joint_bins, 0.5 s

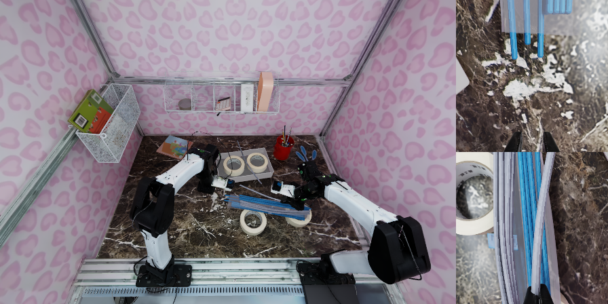R joints 13 79 51 -46 -25 -58, 256 -175 106, 14 46 -88, 96 -27 1, 2. L joints -24 107 84 -65 8 76, 313 138 99, -3 -14 -99, -98 19 0, 18. Camera -104 70 871, 64 -1 -77, -1 -100 0

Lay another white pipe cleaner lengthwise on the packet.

121 130 120 126 124 99 0 128 128 128 128 128 128 51
